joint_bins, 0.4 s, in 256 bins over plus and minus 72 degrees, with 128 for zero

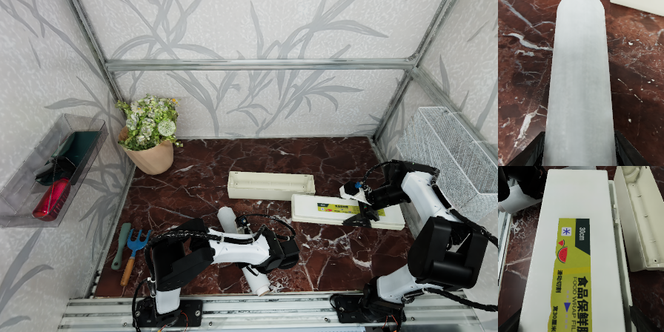R joints -15 87 69 -80 -45 -102, 254 -247 166, 7 71 -70, 99 -10 -1, 85. L joints -70 105 63 -59 -40 -98, 189 85 51, 55 37 -75, 43 -89 -12, 60. Camera -142 66 880, 63 -1 -77, -2 -100 0

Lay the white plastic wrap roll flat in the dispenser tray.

128 128 128 128 128 128 197 129 121 148 114 127 146 132
